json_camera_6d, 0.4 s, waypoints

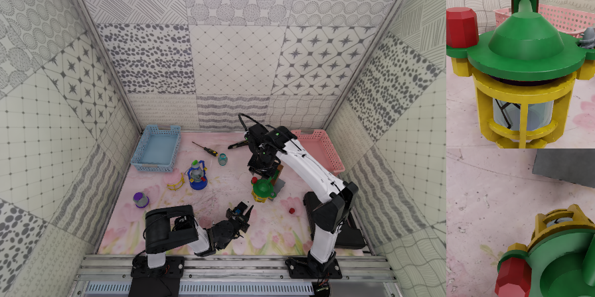R 143 107 773, -7 57 82, 88 42 -22, 34. L 107 241 790, 64 -53 55, 76 51 -40, 21. Camera 886, 1 -63 -77
{"right": {"position": [0.143, 0.107, 0.773], "rotation": [0.470, -0.708, 0.527, 0.880, 0.422, -0.218], "gripper": 0.034}, "left": {"position": [0.107, 0.241, 0.790], "rotation": [0.067, -0.678, -0.732, 0.763, 0.508, -0.400], "gripper": 0.021}}

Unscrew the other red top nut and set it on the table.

{"right": {"position": [0.134, 0.099, 0.770], "rotation": [0.986, -0.057, 0.156, 0.131, 0.841, -0.525], "gripper": 0.034}, "left": {"position": [0.106, 0.240, 0.791], "rotation": [0.067, -0.678, -0.732, 0.767, 0.505, -0.397], "gripper": 0.022}}
